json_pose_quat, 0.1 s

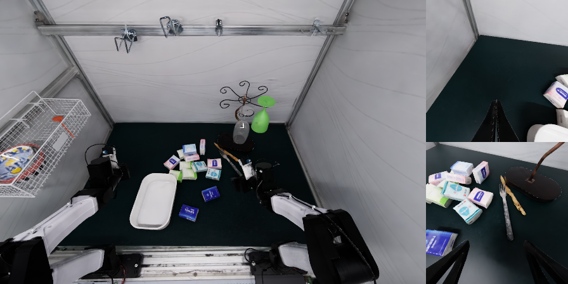R 332 -201 79, 69 38 -62, 45 -89 -4, 89. L 358 347 137, 82 20 -54, 23 -97 -1, 0. Camera -55 -60 793, 64 -1 -77, -2 -100 0
{"right": {"position": [0.332, -0.201, 0.079], "rotation": [0.121, -0.877, -0.201, -0.418], "gripper": 0.089}, "left": {"position": [0.358, 0.347, 0.137], "rotation": [0.058, -0.871, -0.099, -0.477], "gripper": 0.000}}

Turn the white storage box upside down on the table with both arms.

{"right": {"position": [0.316, -0.169, 0.092], "rotation": [0.144, -0.860, -0.277, -0.403]}, "left": {"position": [0.339, 0.337, 0.135], "rotation": [0.022, -0.907, -0.072, -0.414]}}
